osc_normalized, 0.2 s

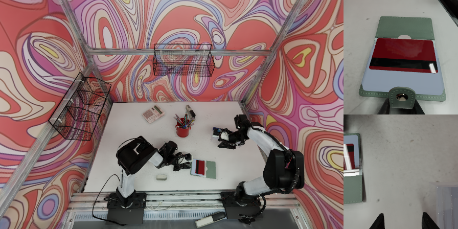R 282 -233 109, 14 47 -87, 97 -26 1, 40. L 184 -41 13, -10 -85 -51, -99 11 2, 21. Camera -124 74 888, 63 -1 -77, -2 -100 1

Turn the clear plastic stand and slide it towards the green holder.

[0.093, -0.086, 0.051, -0.158, 0.052, -0.018, 0.33, 0.000, 0.000, 0.000, 0.000, 0.000, 0.000, 0.69]
